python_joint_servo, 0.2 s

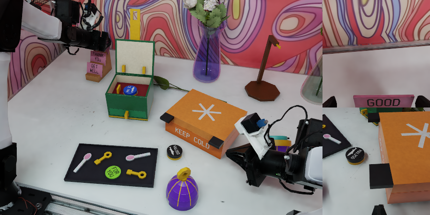R joints -5 68 11 4 -58 -48, 219 -182 61, 41 81 -41, 89 -45 1, 0. L joints 4 119 81 8 9 6, 588 331 120, 86 -7 -50, -8 -100 0, 81. Camera -243 -130 566, 74 20 -64, 26 -97 0
right.servo_j([-0.082, 1.181, 0.196, 0.073, -1.010, -0.834])
right.gripper.move(0.000)
left.servo_j([0.070, 2.077, 1.417, 0.133, 0.152, 0.107])
left.gripper.move(0.081)

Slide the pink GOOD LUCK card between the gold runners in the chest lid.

left.servo_j([0.059, 2.094, 1.433, 0.112, 0.151, 0.105])
left.gripper.move(0.082)
